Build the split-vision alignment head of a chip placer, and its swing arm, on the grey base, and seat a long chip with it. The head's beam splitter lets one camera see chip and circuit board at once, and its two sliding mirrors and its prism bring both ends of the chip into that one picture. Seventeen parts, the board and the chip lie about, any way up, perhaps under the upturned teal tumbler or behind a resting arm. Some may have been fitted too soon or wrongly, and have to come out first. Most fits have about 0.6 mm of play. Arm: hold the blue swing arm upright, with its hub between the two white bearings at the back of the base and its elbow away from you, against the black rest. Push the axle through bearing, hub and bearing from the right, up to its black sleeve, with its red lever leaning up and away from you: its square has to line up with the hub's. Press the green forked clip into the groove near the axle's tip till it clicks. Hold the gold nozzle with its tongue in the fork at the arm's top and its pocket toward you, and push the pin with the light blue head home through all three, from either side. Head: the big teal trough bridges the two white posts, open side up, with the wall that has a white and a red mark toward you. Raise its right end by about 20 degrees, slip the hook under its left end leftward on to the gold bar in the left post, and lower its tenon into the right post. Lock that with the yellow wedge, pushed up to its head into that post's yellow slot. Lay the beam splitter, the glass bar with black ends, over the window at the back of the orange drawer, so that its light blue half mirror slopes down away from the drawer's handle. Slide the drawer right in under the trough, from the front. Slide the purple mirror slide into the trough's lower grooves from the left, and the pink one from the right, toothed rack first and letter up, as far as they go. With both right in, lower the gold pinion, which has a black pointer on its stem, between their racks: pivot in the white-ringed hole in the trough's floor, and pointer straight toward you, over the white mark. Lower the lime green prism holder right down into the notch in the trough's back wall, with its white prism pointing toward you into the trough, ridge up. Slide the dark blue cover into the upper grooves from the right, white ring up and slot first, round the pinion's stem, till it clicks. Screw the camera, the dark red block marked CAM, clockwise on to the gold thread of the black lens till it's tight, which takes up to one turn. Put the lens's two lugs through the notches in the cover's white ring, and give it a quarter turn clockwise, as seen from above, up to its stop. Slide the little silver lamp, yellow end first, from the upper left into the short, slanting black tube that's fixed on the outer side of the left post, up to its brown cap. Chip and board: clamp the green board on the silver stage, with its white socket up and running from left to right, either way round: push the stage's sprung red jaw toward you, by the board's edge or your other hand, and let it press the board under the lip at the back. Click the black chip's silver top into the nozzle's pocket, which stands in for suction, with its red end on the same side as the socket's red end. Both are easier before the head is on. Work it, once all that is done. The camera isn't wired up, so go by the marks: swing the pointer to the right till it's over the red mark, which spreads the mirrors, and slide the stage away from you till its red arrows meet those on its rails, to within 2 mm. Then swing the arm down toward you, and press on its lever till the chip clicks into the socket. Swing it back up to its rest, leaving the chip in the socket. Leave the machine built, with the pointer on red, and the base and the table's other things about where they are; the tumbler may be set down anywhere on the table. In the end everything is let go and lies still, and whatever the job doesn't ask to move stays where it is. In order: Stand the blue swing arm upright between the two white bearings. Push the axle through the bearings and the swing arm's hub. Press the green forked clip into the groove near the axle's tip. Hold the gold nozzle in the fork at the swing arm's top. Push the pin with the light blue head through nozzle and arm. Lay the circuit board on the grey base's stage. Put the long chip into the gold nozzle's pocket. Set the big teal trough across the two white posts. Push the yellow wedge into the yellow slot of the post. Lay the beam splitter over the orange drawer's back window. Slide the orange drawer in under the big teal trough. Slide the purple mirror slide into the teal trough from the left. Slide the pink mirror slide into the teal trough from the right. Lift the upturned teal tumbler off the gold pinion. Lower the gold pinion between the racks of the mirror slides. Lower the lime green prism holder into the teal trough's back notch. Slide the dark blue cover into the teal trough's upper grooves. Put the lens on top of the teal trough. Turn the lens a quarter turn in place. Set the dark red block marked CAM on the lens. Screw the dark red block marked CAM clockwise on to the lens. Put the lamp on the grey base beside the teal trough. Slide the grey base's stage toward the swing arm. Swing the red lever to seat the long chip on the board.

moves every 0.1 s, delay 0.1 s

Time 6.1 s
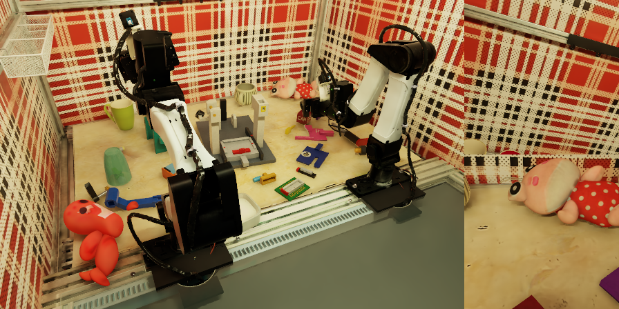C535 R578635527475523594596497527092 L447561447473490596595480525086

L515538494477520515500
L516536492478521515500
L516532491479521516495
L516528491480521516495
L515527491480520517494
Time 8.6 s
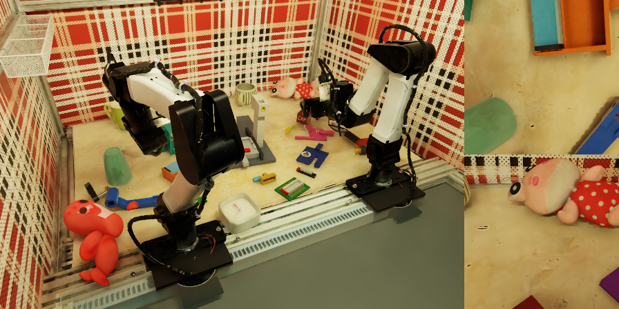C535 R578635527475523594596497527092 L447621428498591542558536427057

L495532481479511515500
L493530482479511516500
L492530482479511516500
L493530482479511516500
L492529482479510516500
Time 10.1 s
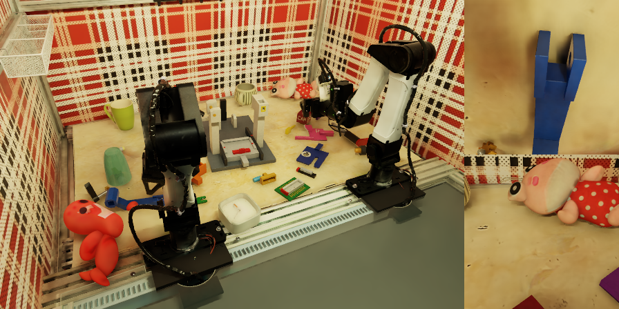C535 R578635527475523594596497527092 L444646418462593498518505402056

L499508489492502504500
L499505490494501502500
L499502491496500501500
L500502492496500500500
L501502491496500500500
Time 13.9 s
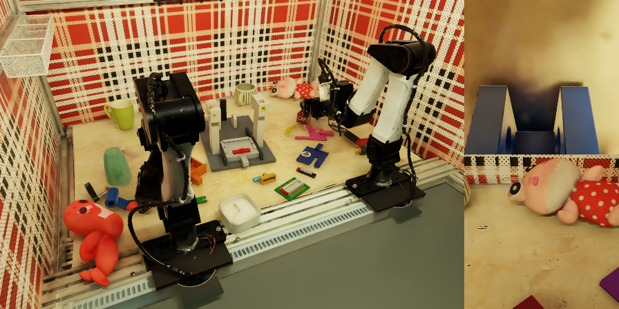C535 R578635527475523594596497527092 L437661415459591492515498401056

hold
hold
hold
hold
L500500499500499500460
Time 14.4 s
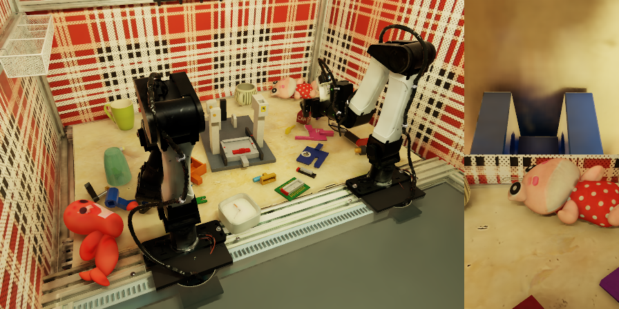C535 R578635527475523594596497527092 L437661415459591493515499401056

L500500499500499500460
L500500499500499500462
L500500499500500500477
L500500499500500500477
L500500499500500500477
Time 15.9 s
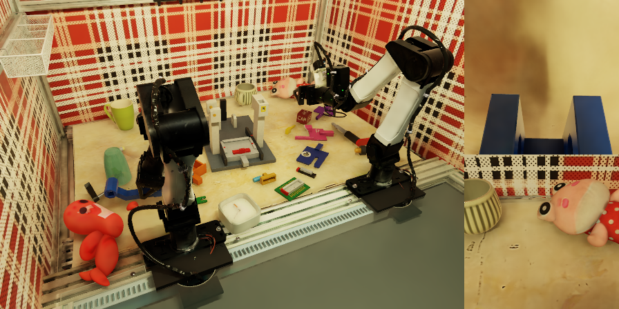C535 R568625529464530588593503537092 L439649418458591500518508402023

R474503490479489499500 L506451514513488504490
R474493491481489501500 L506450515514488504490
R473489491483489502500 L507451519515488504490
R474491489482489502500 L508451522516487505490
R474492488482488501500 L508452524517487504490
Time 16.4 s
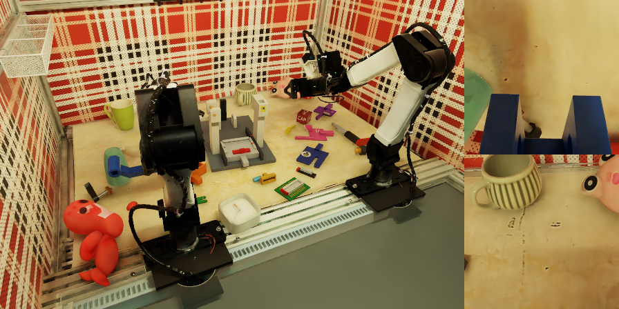C535 R559622529453546575587513547092 L443633425457590509528523407023

R474495489482488501500 L510455527517486504490
R474497489481488500500 L511459530518486503490
R474497488481488500500 L513462533518486503490
R473495488481488501500 L514466536519486502490
R473493488481489501500 L515467539520485502490
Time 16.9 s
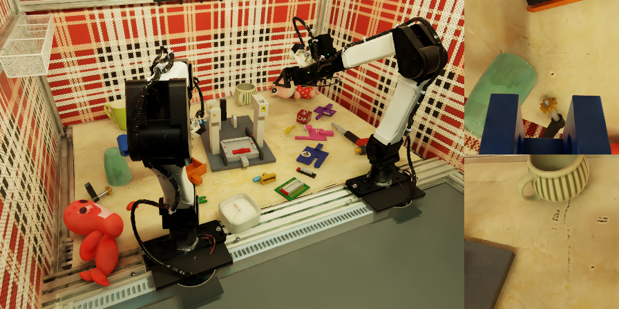C535 R549616529443557559580523555092 L450621435455587519538539416023

R474494487481489501500 L516469541520486501490
R474494486481488501500 L517470542521486500490
R475493486481488501500 L517469543522486500490
R475493486481488501500 L517469543522486500490
R475492485481488501500 L518469545523487499490
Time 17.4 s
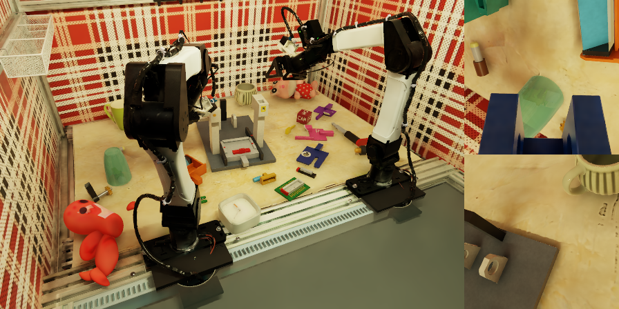C535 R540611529435563543573534559092 L458615447454584528547550427023

R475492484481488500500 L518469546523487498490
R476492484481488500500 L518469545523487497490
R476492483481488500500 L519468547524488496490
R476492482480488500500 L521468548525488496490
R477493482480488500500 L521468547524489496490
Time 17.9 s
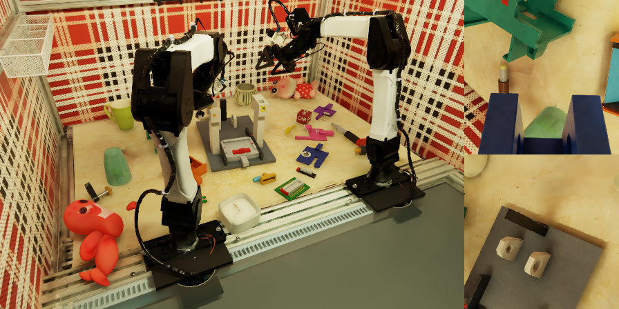C535 R529604529429567522564547561092 L467608462454580538559559445024

R486497482484490500500 L521467548525489495490
R495502482488493499500 L521467548525489494490
R501505483492495499500 L521467547524489494490
R500503488495497499500 L522466548524489493490
R499501491497497500500 L523466548525490492490
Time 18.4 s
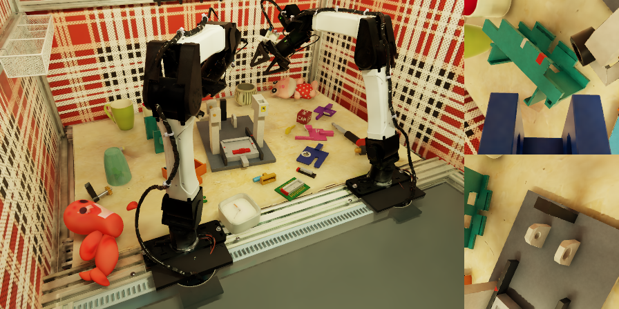C535 R525604527428569510560554559092 L475603475456576547567563461024

R499501492497497500500 L522467545524490492490
R498500493498497500500 L523467546524490492490
R498500496 L524467548524490491490
R498499498 L523468546524491491490
L522474547524491490490
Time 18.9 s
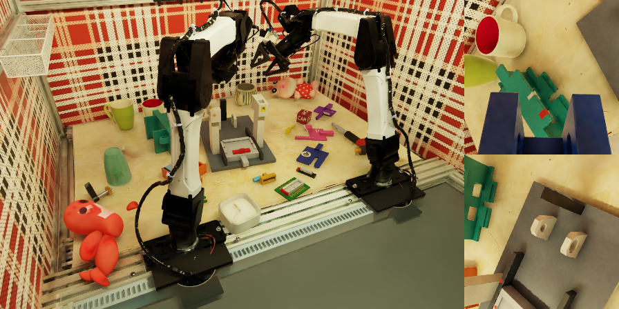C535 R525603525428569506558556559092 L484596491459571558577561480024

L522477548524491489490
L521479548523492489490
L518488549524492488490
L514495549524491487490
L512498546524492487490
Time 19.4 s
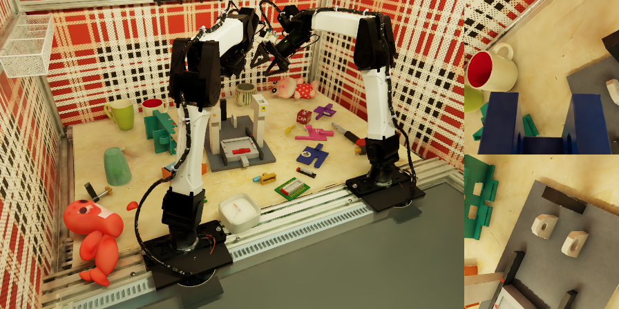C535 R525604525428569506558556559092 L490597504462566565584554495024

L512508545523493485490
L510521545522493484490
L508519542521494485490
L508516543523494484490
L509513543525495482490
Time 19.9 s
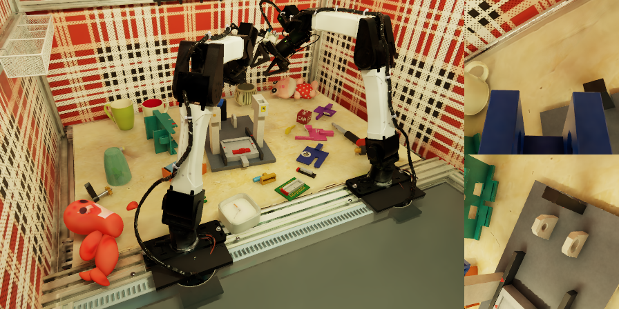C535 R525604525428569506558556559092 L492608515465561571590542508024

L509509541525495483490
L508508538523495484490
L508503535522496485490
L508500531520497486490
L507497527518497488490
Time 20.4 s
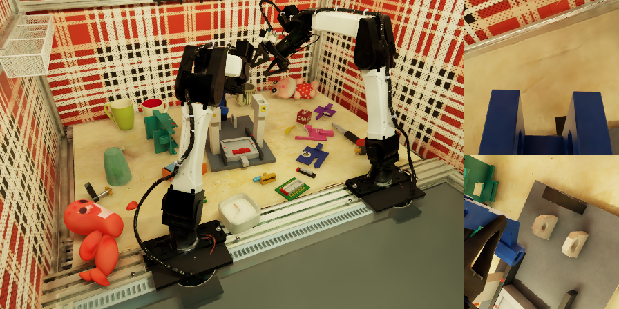C535 R525604525428569506558556559092 L493621524471555579595524518024

L506494524516497489490
L506494520514498492490
L505495516512498494490
L505496514511499495490
L504497513510499496490
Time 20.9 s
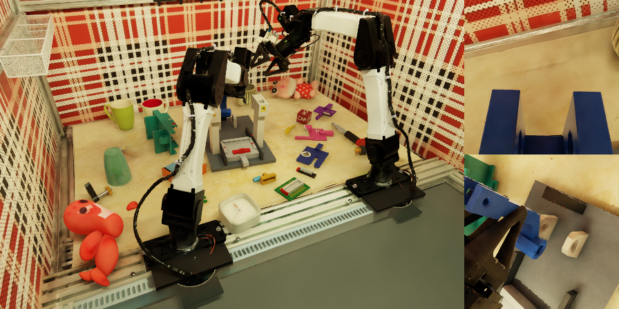C535 R525604525428569506558556559092 L494623527473551582596517521024

L504498513509499496490
L503496513509498497490
L503493513508498497490
L503491511508498497490
L503489511508498497490
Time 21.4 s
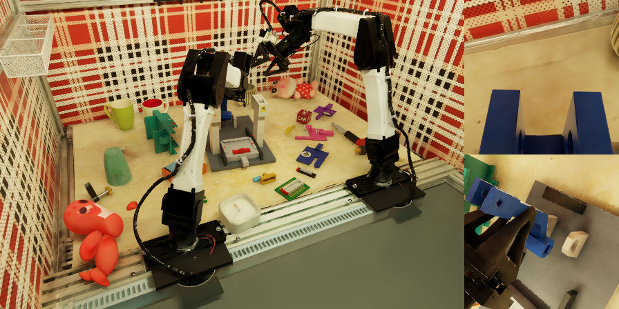C535 R525604525428569506558556559092 L494626528474551582597516521024

L503488511508498497490
L503488511508499497490
L503488510508499498490
L502487508507499498490
L502487508507499499490
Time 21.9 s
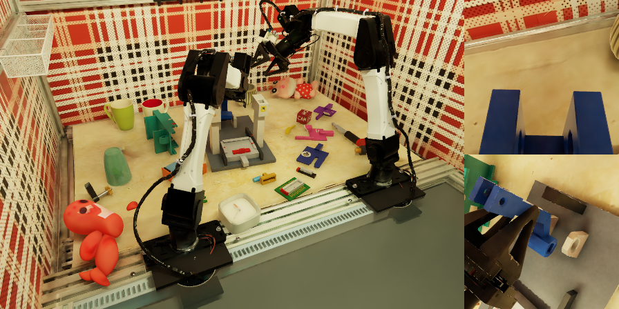C535 R525604525428569506558556559092 L494626529474549583597513522024

L502490506505499499490
L501494502
L500496500
L500499498
L500500498
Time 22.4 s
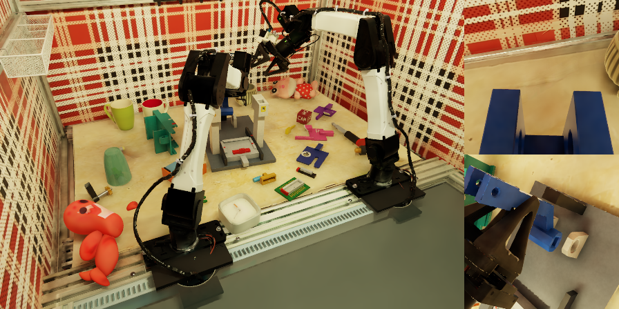C535 R525604525428569506558556559092 L495623531474545586597511524024

L500501498
L500501498
L500501498
L500501498
hold
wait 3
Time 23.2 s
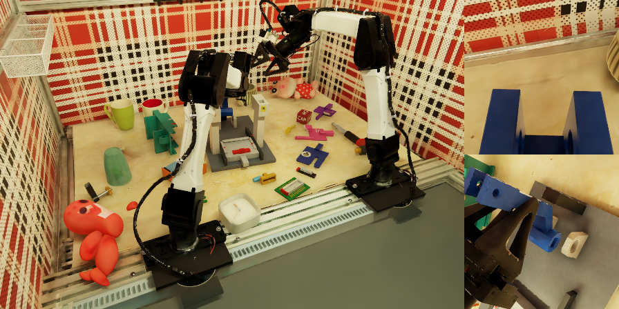C535 R525604525428569506558556559092 L494624531474546585596511524024

L500498500
L500498500
L499496501502500500490
L499494502503499499490
L499494502503499499490
L500494502503499499490
L500495502503499499490
L500494502503500499490
L500495502503500499490
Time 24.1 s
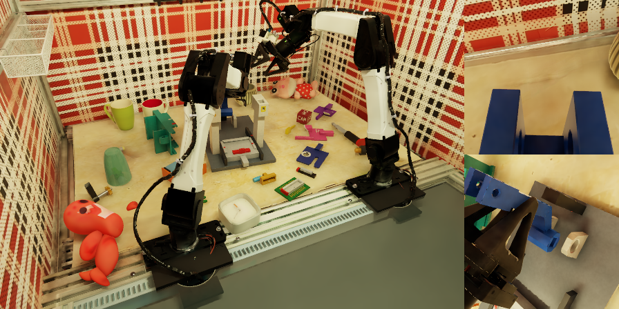C535 R525604525428569506558556559092 L494624531473546585596512524024

L500495502503500499490
L501495502
L500497501
hold
hold
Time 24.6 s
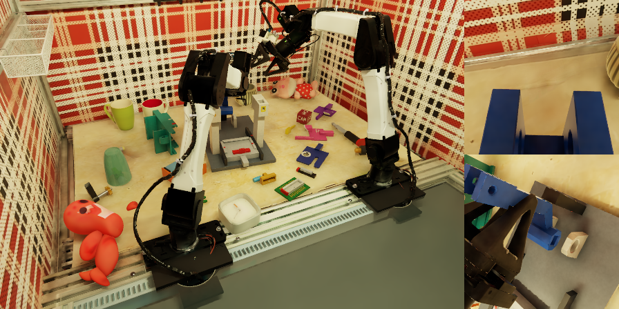C535 R525604525428569506558556559092 L494623531474544586596510524024

hold
hold
hold
hold
hold
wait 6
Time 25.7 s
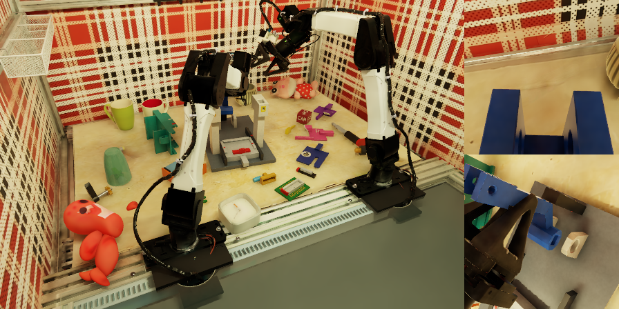C535 R525604525428569506558556559092 L494623531474543586596510524024

hold
L500501500
L500504500
L500507500
L500508500501500497490
L500508501503500494490
L498510501503500491490
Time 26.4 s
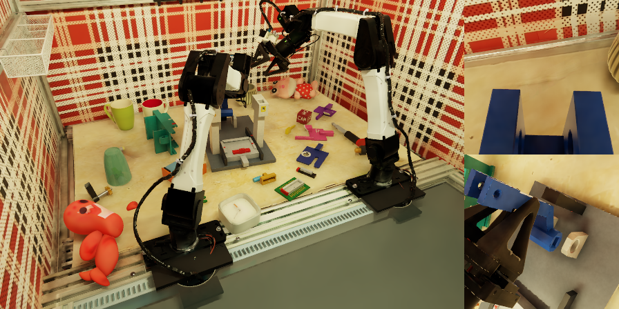C535 R525604525428569506558556559092 L494625531474544586596510524024

L495511501504500490490
L494510501502500492490
L495506503503500494490
L496503504503499497490
L497506503502500498490
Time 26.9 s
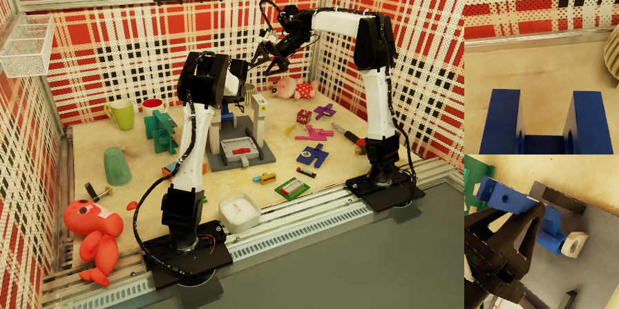C535 R525604525428569506558556559092 L493629530477544587597501525024

L498507503
L498510503
L498512503
L498514503
L499514503
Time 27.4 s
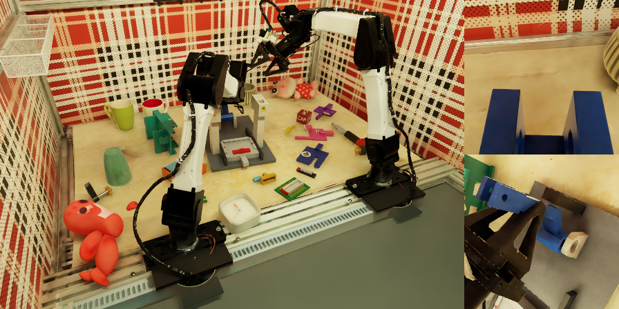C535 R525604525428569506558556559092 L493630530478543587597500525024

L499513503
L499513503
L499513503
L499513503
L499513503
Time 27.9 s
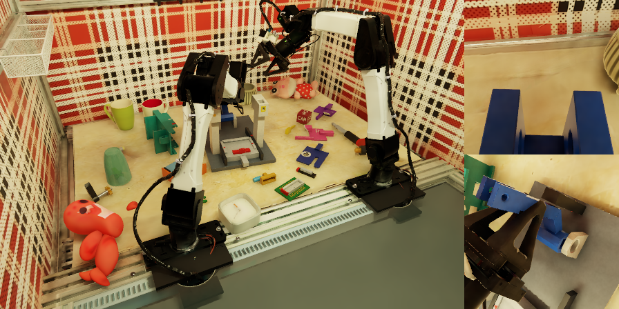C535 R525604525428569506558556559092 L493630530478542588597500525024

L499513502
L500509501
L500503500
hold
hold
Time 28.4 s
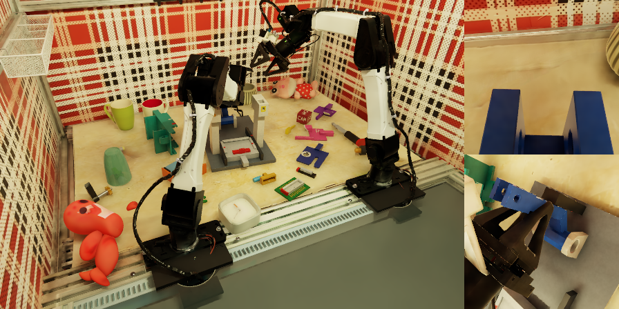C535 R525604525428569506558556559092 L493633531478544587597500524024

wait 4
R513506497496506498495
R527513494492512497495
R531514492492513496500
R538507492492516497494
R539500495494518498494
R535500494495516498500
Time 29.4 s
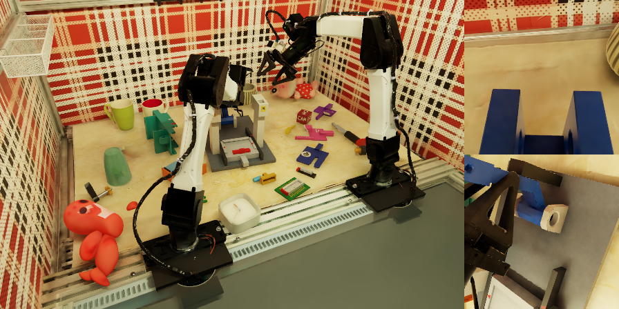C535 R533611522433574506568558545083 L493633531478544587597500524024

R537504494493517497494
R538508493492518496494
R535509492492516496500
R537509491492517496494
R539510489491517496495
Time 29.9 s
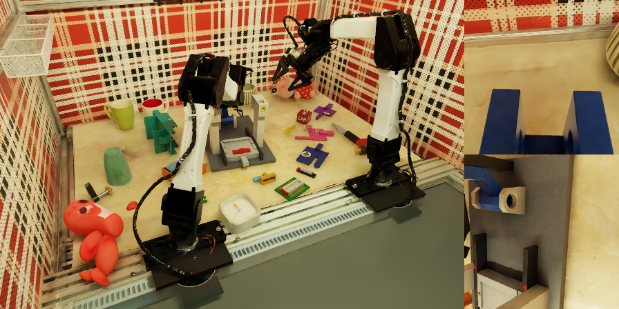C535 R547615519439578512578558521074 L493633531478544587597500524024

R535509489492515496500
R538510489491516495494
R539512486489517495494
R536512485490515495500
R539514483489516495495
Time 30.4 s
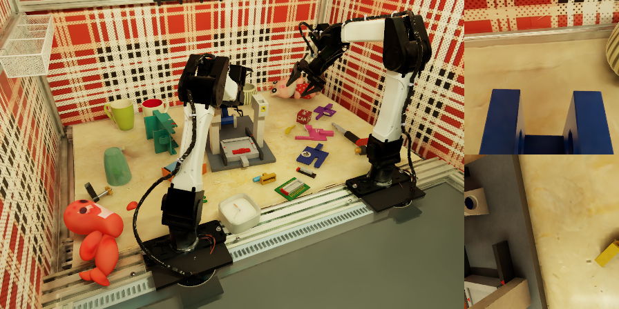C535 R559620517444582515583556501066 L493633531478544587597500524024

R540514483488517495495
R536513483489515495500
R538514483488516494494
R539515481488516494494
R535514481489515495500
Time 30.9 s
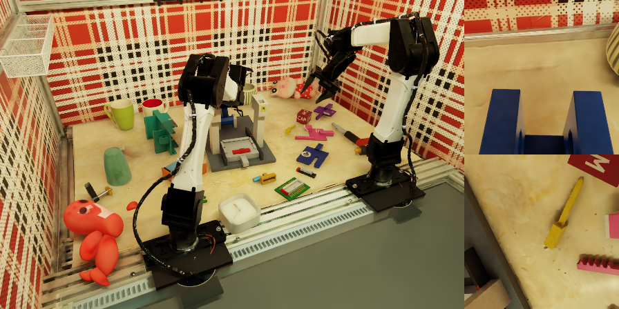C535 R573626513452587514583550476056 L493633531478544587597500524024

R538515480488516494494
R538515479487516494494
R535513481488515495500
R537515479488516495495
R538516477487516494495
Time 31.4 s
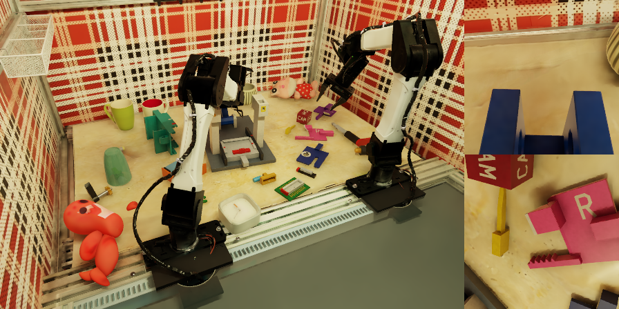C535 R585631510459590512579542455049 L493634531478544587597500524024

R534514478488514495500
R536514478487515494495
R537516477486515494495
R533515477487514495500
R534518475486515495500
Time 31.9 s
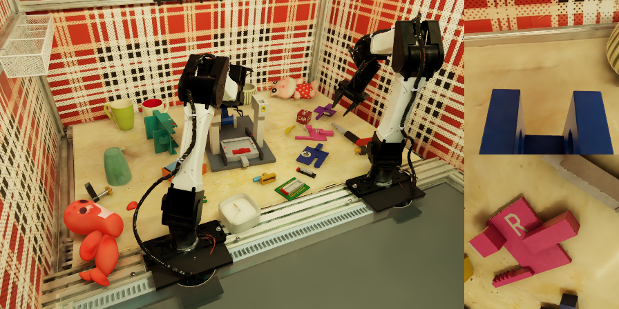C535 R599636507466593510570532436041 L493634531478544587597500524024

R535520474484515495500
R531519476485514496500
R532520475484514495500
R530519475484513496500
R530518475484513496500
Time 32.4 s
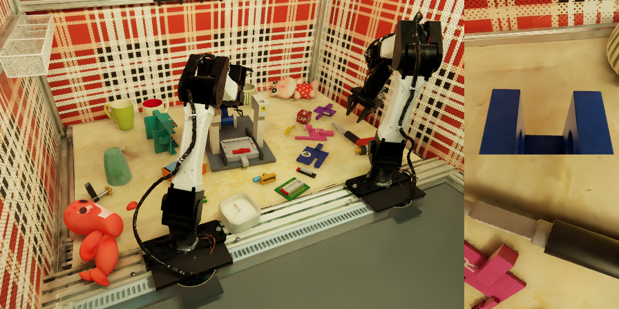C535 R611641503471596506557522421041 L493634531478544587597500524024

R520514477486510497500
R515511477488508498500
R513510478488507498500
R514511477488507499500
R512511477488507499500
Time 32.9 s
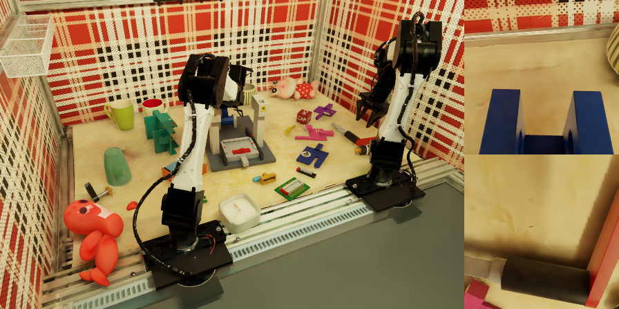C535 R620646501476597501547513413041 L493634531478544587597500524024

R509508478489506499500
R507507479490505499500
R507508479490505500500
R507508479489505500500
R507508479489504500500
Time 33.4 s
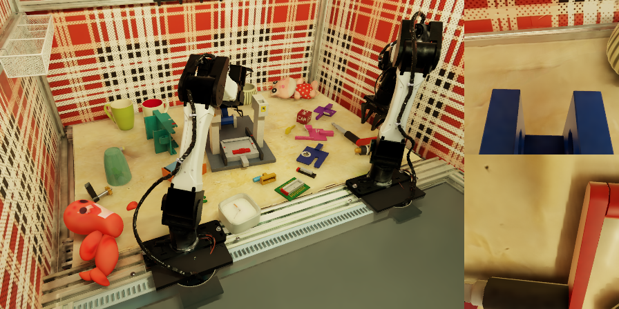C535 R624647500477597499541509409041 L493634531478544587597500524024

R503506480490503500500
R501503482492502500500
R499502483493501501500
R499502483493501501500
R499502483493501501500
R498502483493501501500
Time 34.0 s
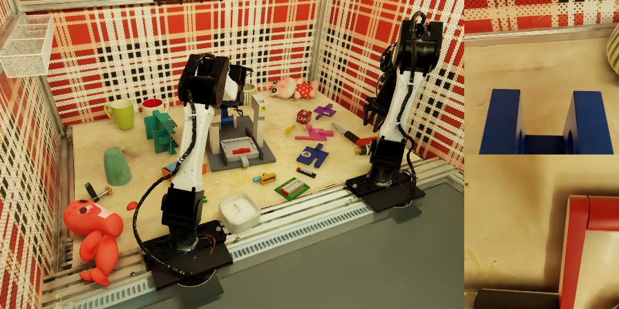C535 R626648499478597497540506408041 L493634531478544587597500524024

R498502484493501501500
R498501488495500501500
R499500493
R500500497
hold
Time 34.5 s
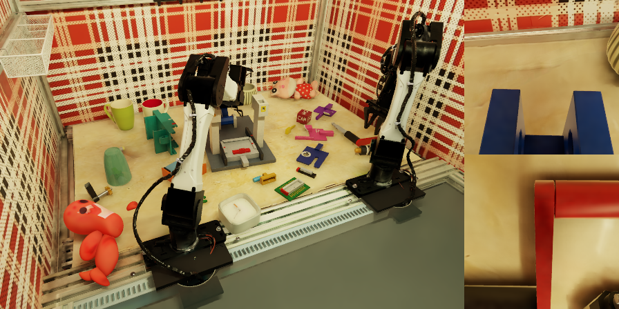C535 R625649495476597491539501408041 L493634531478544587597500524024

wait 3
R497507500498499501500
R494515500496499502500
R494514500496499501500
R494516501
R495514503
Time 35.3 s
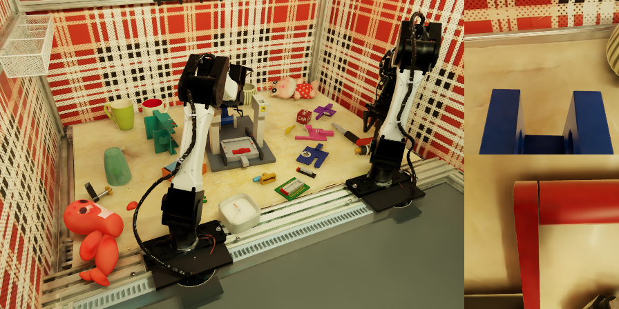C535 R624652493475596486539497408041 L493633531478544587597500524024

R496515504
R497513505
R497511506
R497510506
R497511505
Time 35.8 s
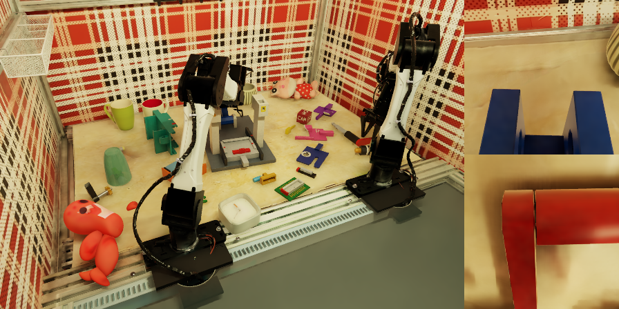C535 R623656492475596486539497408041 L493633531478544587597500524024

R496512505
R496511505
R497508506
R498505507
R498503506
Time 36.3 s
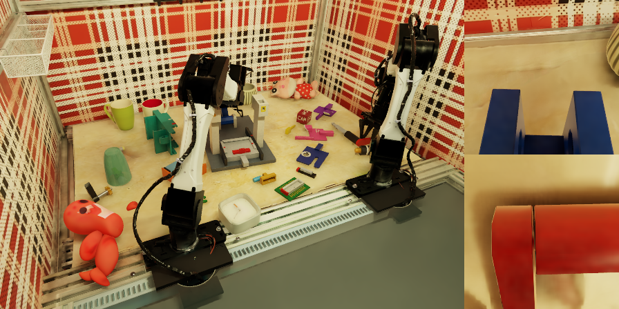C535 R623659492475596486539497408041 L493633531478544587597500524024

R498502505
R498502504
R497502504
R497502504
R498502503
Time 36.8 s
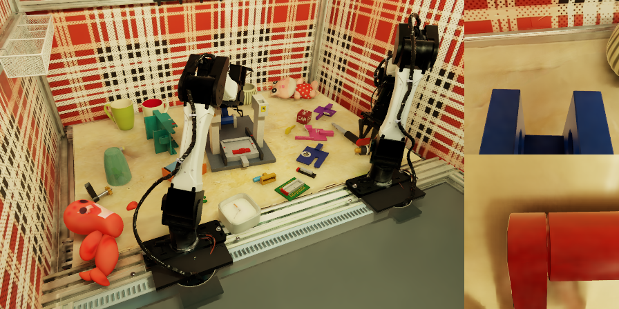C535 R622660493476596487540498408041 L493633531478544587597500524024

hold
hold
hold
hold
R500499500500500501460
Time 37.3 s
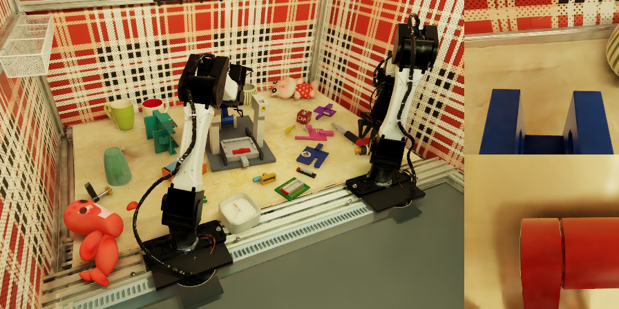C535 R622660493476596487540498408041 L493633531478544587597500524024

R500499500500500501460
R500499500500500501481
R500499500500500500493
R500499499500500500492
R500499499500500500492
R501499499
R500500499
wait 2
R496487502501498499492
R493475504502496499492
R483466510507490497492
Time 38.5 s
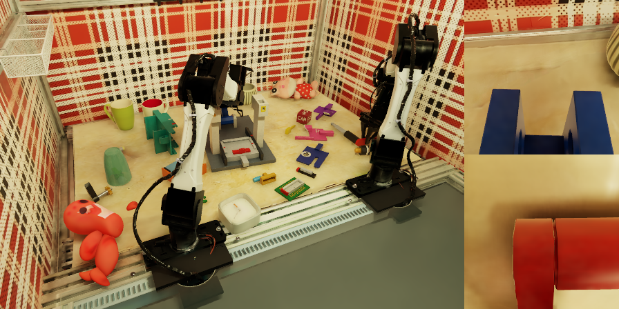C535 R622660493476596487540498408009 L493633531478544587597500524024

R474460519512485495492
R468463523515481494492
R467467524515481494492
R479477518511488496492
R479478520512488495492
